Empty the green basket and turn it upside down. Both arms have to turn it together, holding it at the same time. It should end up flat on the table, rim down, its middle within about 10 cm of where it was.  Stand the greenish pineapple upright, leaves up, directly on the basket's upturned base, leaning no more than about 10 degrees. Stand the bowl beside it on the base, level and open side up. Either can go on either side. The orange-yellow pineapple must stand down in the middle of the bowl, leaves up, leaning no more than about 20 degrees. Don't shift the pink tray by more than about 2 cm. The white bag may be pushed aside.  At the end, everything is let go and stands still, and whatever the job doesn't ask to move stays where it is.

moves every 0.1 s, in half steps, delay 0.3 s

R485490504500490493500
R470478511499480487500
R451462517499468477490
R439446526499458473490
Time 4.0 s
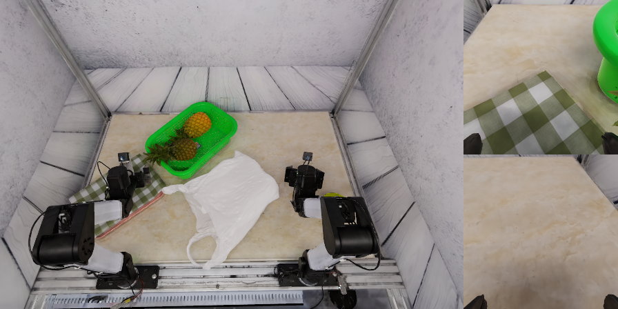C557 R576715375523549584597490479095 L399716378483547587598505517094

R430430534504452469488
R428428533503450468494
R428434530501450467491
R426438526500450466494
R427436525501448464490
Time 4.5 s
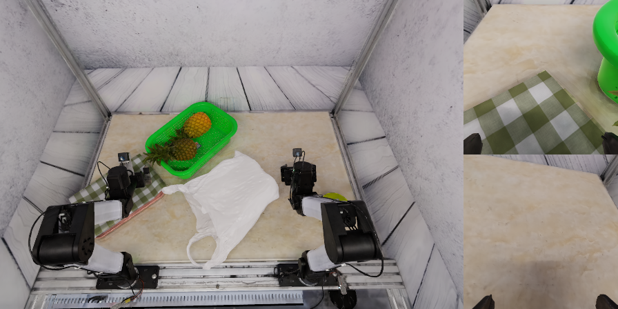C557 R567709379511549587597476501080 L399716378483547587598505517094

R427438525499448463493
R428438523501448464491
R426438522500448466494
R426444519500448466492
R427450518498448464495
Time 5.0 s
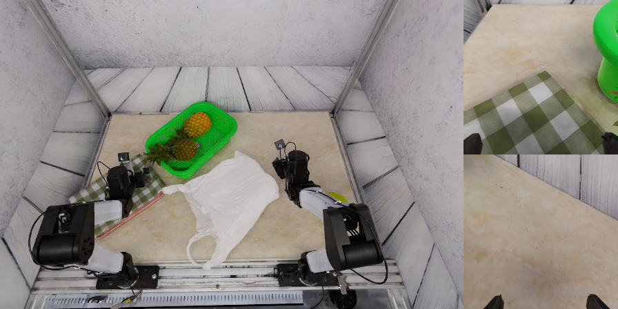C557 R556700385496550587587459527067 L399716378483547587598505517094

R428462516498446464494
R429478514495446465500
R430494513493446464500
R429498511493446464500
R432502511495446465500
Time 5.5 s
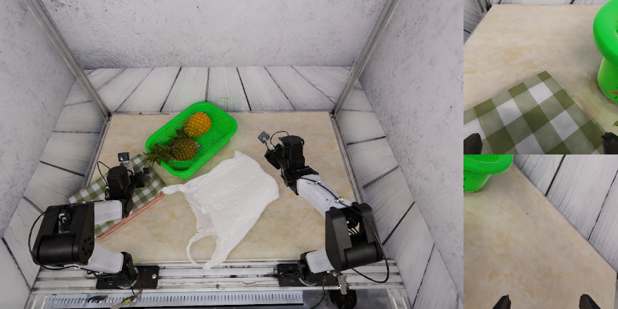C557 R544688391481551584566444550056 L399716378483547587598505517094

R433502512497446466500
R434508510497446466500
R435512509497446466500
R435512509497446466500
R437514507497446466500
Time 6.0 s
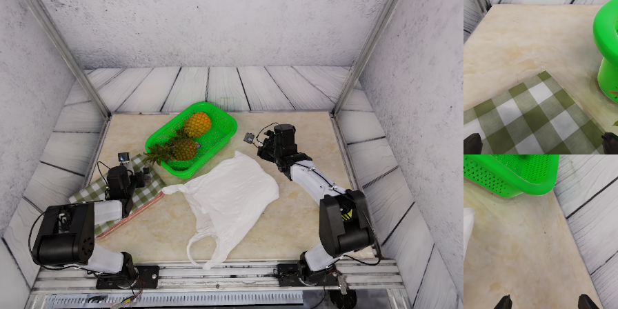C557 R532688396468560574535435568055 L399716378483547587598505517094

R438514506497446466500
R439516504497444466500
R439518504494444467500
R440518502494444467500
R440520499492446465500
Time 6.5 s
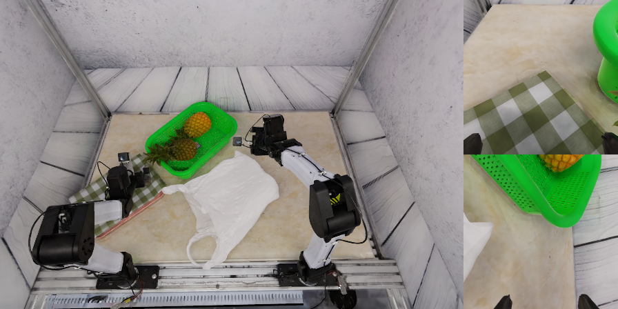C557 R520689401461568562500433574055 L399716378483547587598505517094

R444522493491448467500
R459522489493460475500
R467522484490464479500
R473522486491468482500
R470514491493470483500
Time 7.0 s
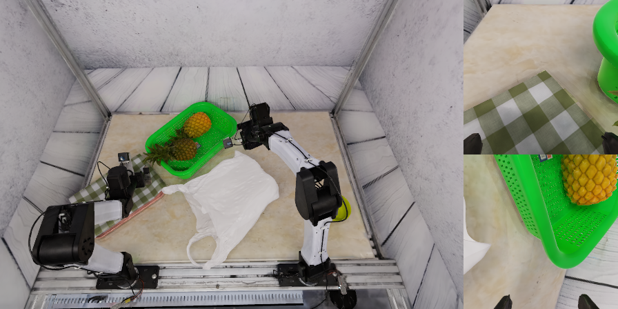C557 R508691406459577550465437569055 L399716378483547587598505517094

R471514489493472485500
R479514485494478488500
R480514486492480490500
R481514489492480490500
R476512493494478488500
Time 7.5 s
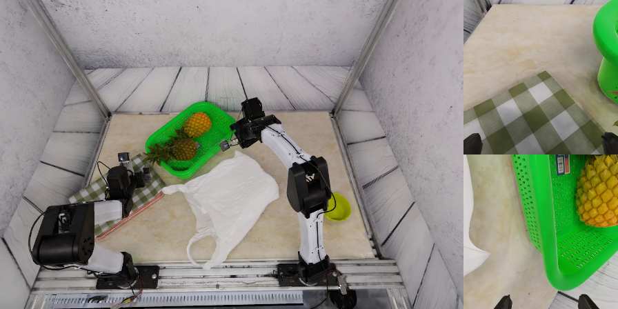C557 R503693407460582542448442563055 L399716378483547587598505517094

R477512491492480490500
R483512486493484493500
R491512484492490494500
R496510485492492497500
R494508488494494498500
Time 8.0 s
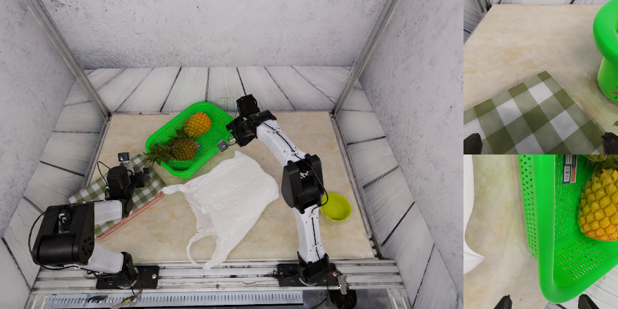C557 R500693408461584538439446558055 L399716378483547587598505517094

R494506491496494499500
R494506491496496499500
R493506493
R493504493
R493502495
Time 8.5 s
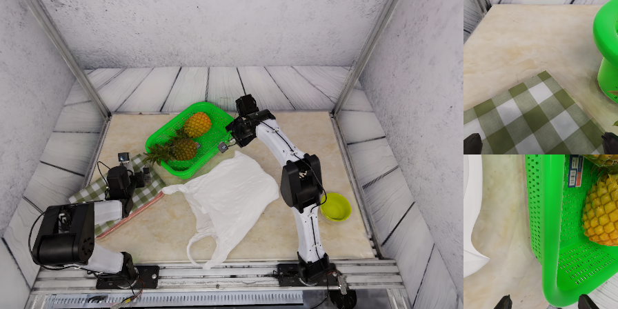C557 R500694407462586535437448558055 L399716378483547587598505517094

hold
hold
hold
hold
R495506521
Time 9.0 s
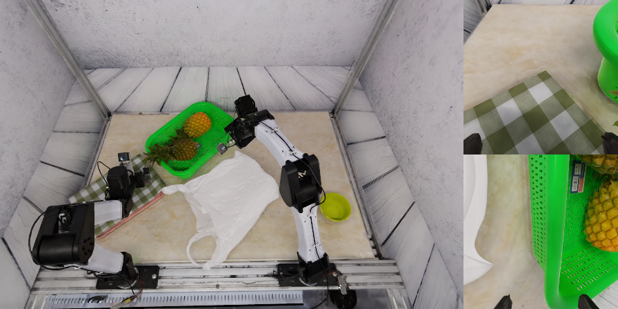C557 R499695406462586533436449558055 L399716378483547587598505517094

R490512542
R483530546
R482550534
R485554519
R483544517
R483526517
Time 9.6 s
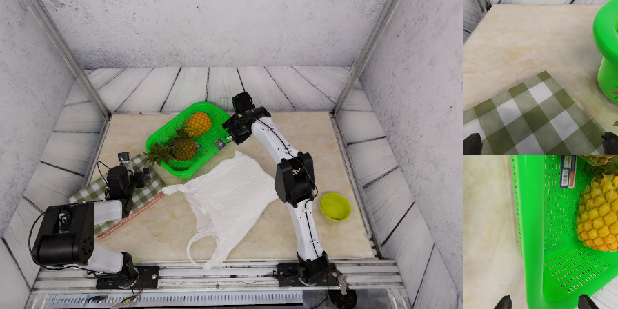C557 R496697412461585535436448557055 L399716378483547587598505517094

R486514517
R491502513
R495498514
R498496510
R499496509
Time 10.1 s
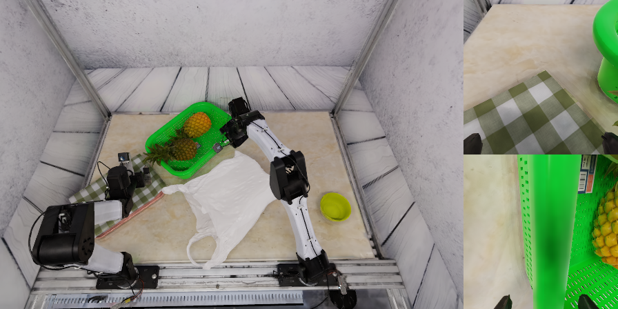C557 R493706413462587531435451558055 L399716378483547587598505517094

R500498507
R500498507
R500500507502502501460
R499500504502502501460
R501500503500502500463
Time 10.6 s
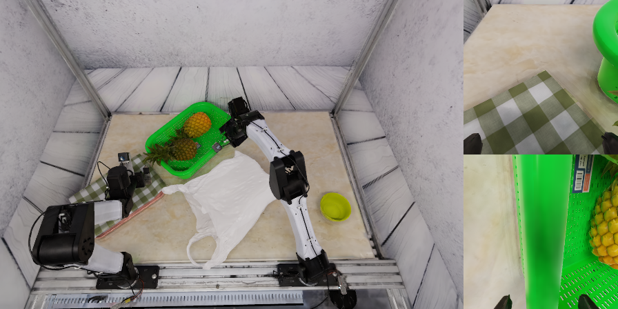C557 R493706414461586532435450557055 L399716378483547587598505517094

R501498503500502500483
R501498503500502500484
R501498503500502500484
R502494501
R502490501
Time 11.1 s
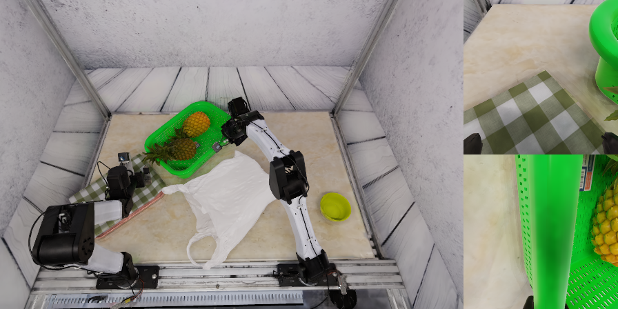C557 R492706415461586533435449557017 L399716378483547587598505517094

R507490493500506500490
R514490487500510500490
R524490473500518500490
R536488459500526500490
R545486446498534499490 L496472492
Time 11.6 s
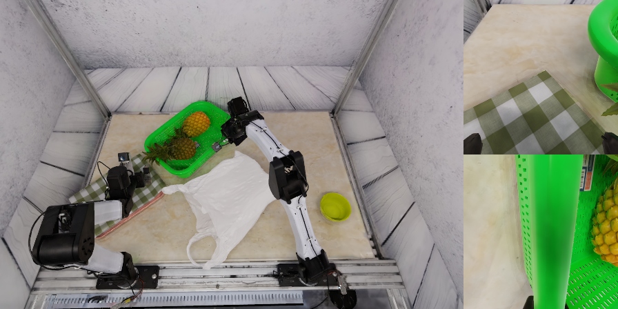C557 R492706415462586533436449557017 L399716378483547587598505517094

R548486441499538497490 L490442483
R538486456501530498490 L490438486
R541486455501534498490 L503422495507500490487
R547484453501540498490 L518428503506500477487
R545484460501534498490 L519446501503500478492
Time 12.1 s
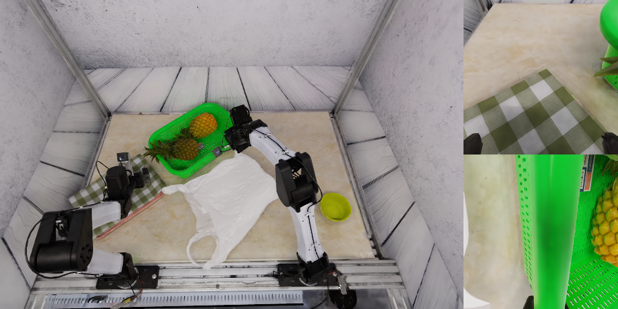C557 R497706407467586539446449567017 L398712376483547586598505517094

R544484458501538498490 L532456513508498467484
R547484457501542498490 L548472521510496458485
R552484446501548498490 L563474529513496450486
R554482443501552498490 L564468534516496445493
R552484446501552498490 L561464538515494443500
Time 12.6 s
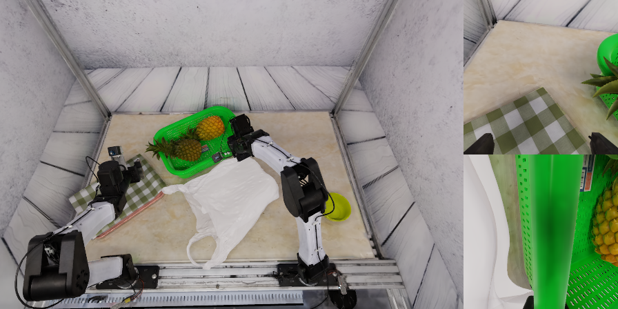C557 R502706399474586544458449575017 L401702376486545588598494519071

R553486449502554497490 L559458541517492441500
R548486458504548498490 L562452543518494439500
R547488464504544498490 L562450543519494438500
R542488478504532498490 L562452543518494439500
R535488488504522498490 L565452543516496438500
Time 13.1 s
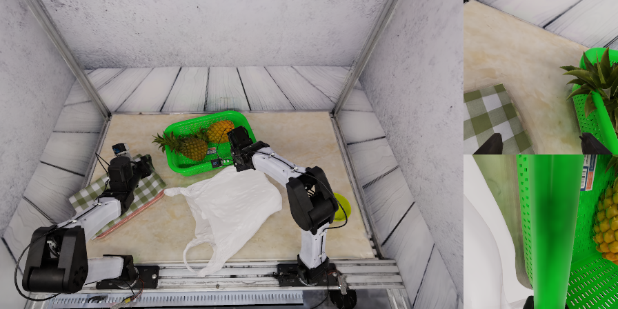C557 R507706388487587548477450584017 L414700380497544590591465521061

R530486492504514498490 L564450544514496437500
R527486492502510497490 L562448543514498437500
R525486493502508497490 L562452543512498440500
R523486492502508497490 L559456541510498444500
R520488492502506497490 L550460537510500454500
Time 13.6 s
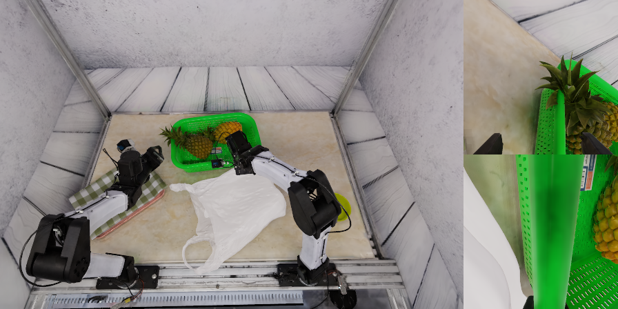C557 R510706385493586550488450586017 L426697387507539592573435521061

R515488496 L534470536508500467500
R509488501 L520480534509500480500
R505490506 L516484533509500487500
R503492507 L514484529510502490500
R502492508 L514482529510502492500
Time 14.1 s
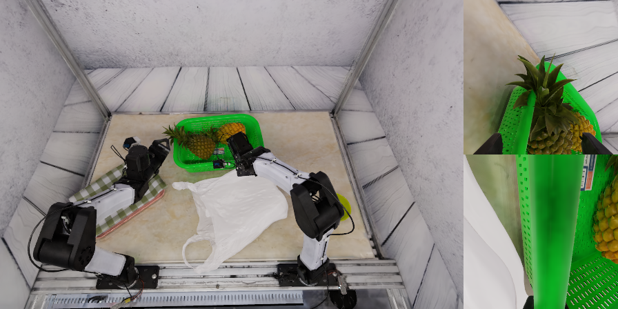C557 R512706383495587549491450586017 L435694392515535593554418522061

R502492508 L514480529510502492500
R500494507 L512480528509502494500
R500494507 L513480526509502494500
R500494507 L511478522511502495500
R498494506 L510476517509502497500
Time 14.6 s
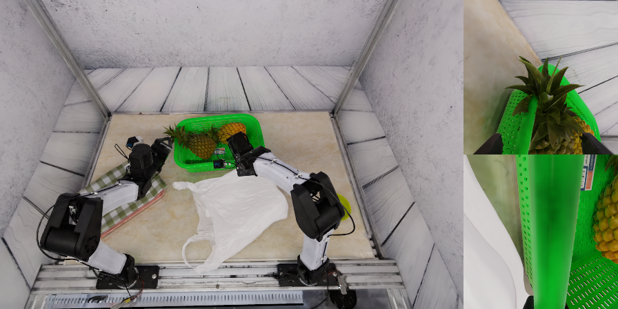C557 R512705383496587550491450586017 L436697396516535593551417523061

R499496504 L510476514509502497500
R499496504 L508476513508502496500
R499496504 L508476513508502496500
R499496504 L508476513508502496500
R499496504 L508480510507502497500
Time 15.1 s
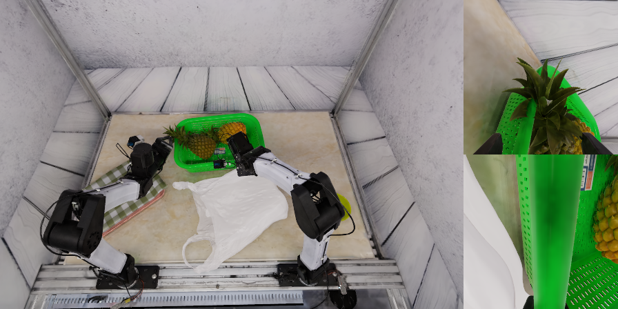C557 R513705383496587550490450586017 L437697397516534593550416522061

R499496504 L505488506
R498496503 L503496502
R498496503
R498496503
R498496503
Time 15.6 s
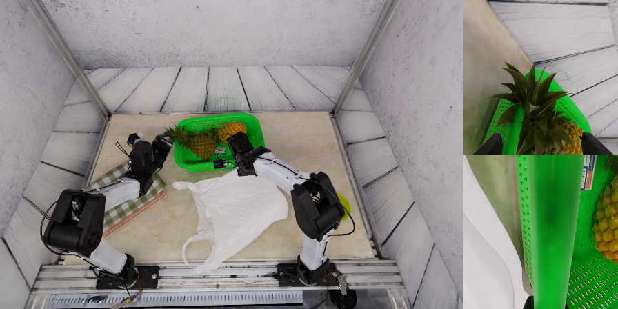C557 R513705383496586550490450586017 L437694399517530594549415519061

R498496503
R496498502
R496498502
R496498502
R496498502
R496498502
R496498502
R496498502
R496498502
hold
R496500502
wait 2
R497500501502500501536 L485512519504502498500
R497500501502500501536 L471524538509502494500
R497502498499500502528 L477528562509502494500
R501514484491498499500 L491518576511502495500
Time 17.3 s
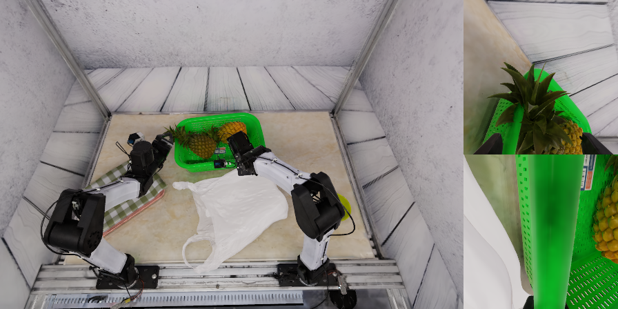C557 R513704384497586551490449586020 L438694399517530594549415518061

R504512476490498498500 L513498582512504496500
R505502472490498498500 L519490581512504496500
R506494467490498498500 L517496567508502498500
R504488466490498498500 L516506555
R504486466490498498500 L511508540
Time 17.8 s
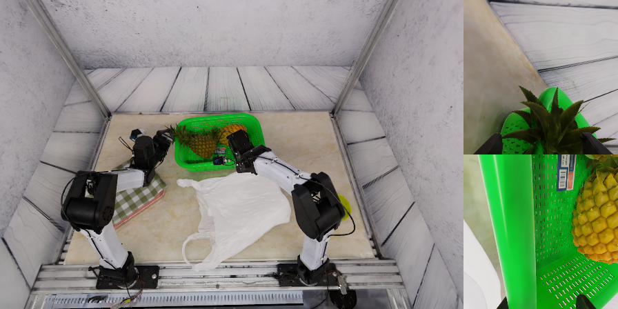C557 R512702386496584555492445583051 L435702412518529594547413518061

R503484468491498499500 L511510530
R500482468492496497500 L507508515
R498484467491496496500 L507508505
R494482467489496495500 L506510499
R494480467489496495500 L506510499
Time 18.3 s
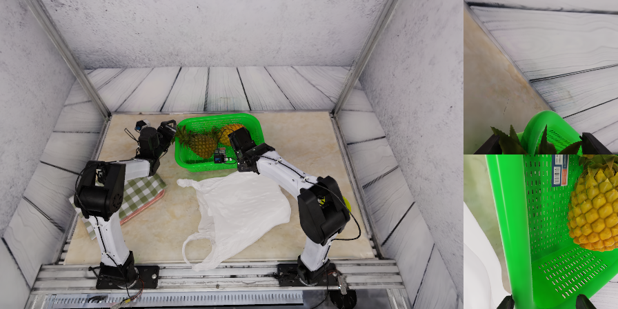C557 R514695384495583555494445583051 L437702423519525595547413514061

R497480466489496495505 L504508498
R500480466489496495500 L504510498
R498480467490496493505 L503508499498500499460
R497482469490496493500 L501508498498500499460
R488488479492496494506 L500506500498500499460
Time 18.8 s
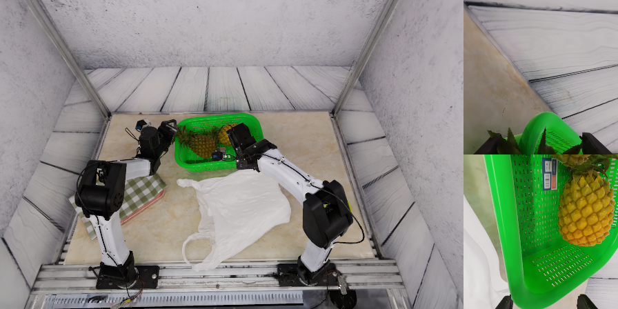C557 R512688382494583556493444583056 L437702423519525595547413514061

R482494490492496494505 L500500500500500500479
R478498500493496495507 L500500500500500500490
R475508505492494494505 L500500500500500500492
R472526505488494492508 L503482495501500503492
R471534507487494491505 L506464492501498506492
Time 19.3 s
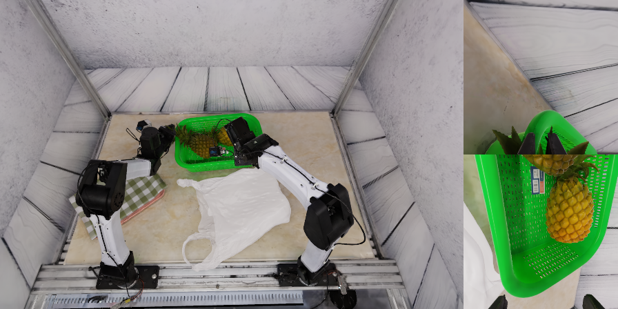C557 R509678382491580559494441580064 L438703423519526595546413515009

R469538506487494491500 L510436485502498508492
R469536506488494492500 L515408479504498512492
R474540502487494491500 L514402480506498512492
R476544500488494489500 L510382482513496514492
R477546501488494489500 L506372485514492515492
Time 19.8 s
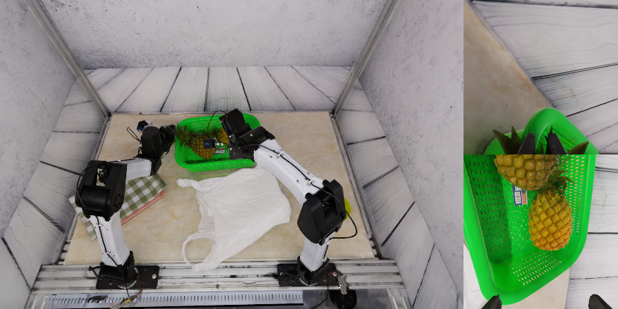C557 R505674387489579561494439579071 L439703422518529594548414517009

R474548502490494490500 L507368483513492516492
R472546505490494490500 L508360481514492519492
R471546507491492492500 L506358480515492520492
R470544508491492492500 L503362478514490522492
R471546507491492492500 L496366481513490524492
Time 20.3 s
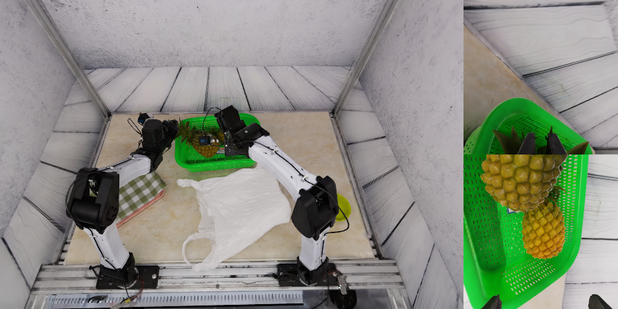C557 R501674390488578561494438578071 L443689419516530594555418517009

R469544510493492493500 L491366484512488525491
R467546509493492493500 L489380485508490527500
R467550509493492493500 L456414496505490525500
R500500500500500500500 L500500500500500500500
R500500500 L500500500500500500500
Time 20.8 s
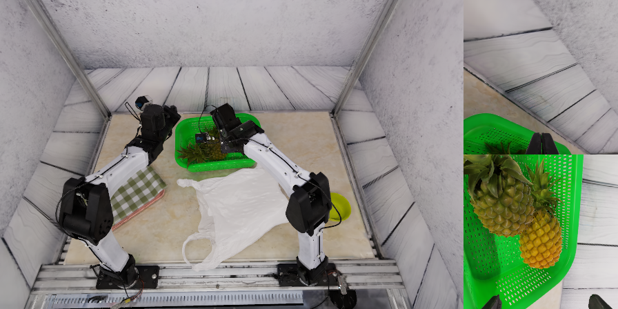C557 R497674393487577562494437577071 L447664418509524597565425512000

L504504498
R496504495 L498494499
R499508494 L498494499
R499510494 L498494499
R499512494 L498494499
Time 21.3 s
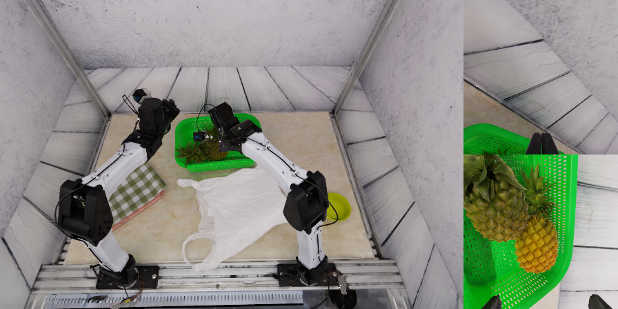C557 R496674394487576563494436576071 L446661419508524597566426513000

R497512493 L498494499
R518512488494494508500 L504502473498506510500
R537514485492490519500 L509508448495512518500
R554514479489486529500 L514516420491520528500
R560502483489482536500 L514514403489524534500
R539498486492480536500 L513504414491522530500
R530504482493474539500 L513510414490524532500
